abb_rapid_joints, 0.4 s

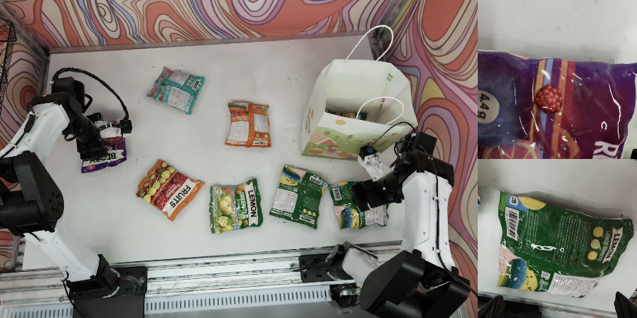R joints -29 74 51 -67 0 -43, 169 -400 92, 0 1 -100, 23 -97 -1, 89. L joints 6 118 87 -58 0 85, 387 344 35, 1 1 -100, -98 -18 -1, 84. Camera 31 -43 890, 31 -2 -95, -7 -100 0
T_ROB_R: MoveAbsJ [-29.5,73.6,50.8,-67.3,0.0,-42.8], vmax, fine, tool0;
T_ROB_R: g_MoveTo 88.7;
T_ROB_L: MoveAbsJ [5.6,118.4,86.9,-57.6,-0.4,85.4], vmax, fine, tool0;
T_ROB_L: g_MoveTo 84.4;

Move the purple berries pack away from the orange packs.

T_ROB_R: g_MoveTo 88.4;
T_ROB_L: MoveAbsJ [5.7,119.9,86.4,-57.2,-0.2,85.5], vmax, fine, tool0;
T_ROB_L: g_MoveTo 82.7;
